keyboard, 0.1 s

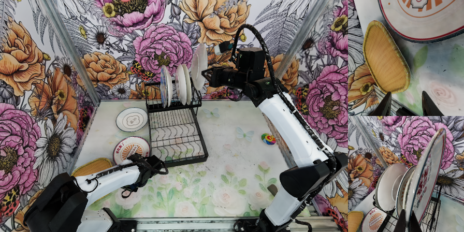R 122 370 534, -64 31 70, 76 28 58, 5. L -232 722 238, -61 77 21, 76 64 -14, 42. Camera 794, 0 76 65, 100 0 0

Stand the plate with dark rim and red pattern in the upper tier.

R> a2 f10 w1 k1 x5 L> w1 x1
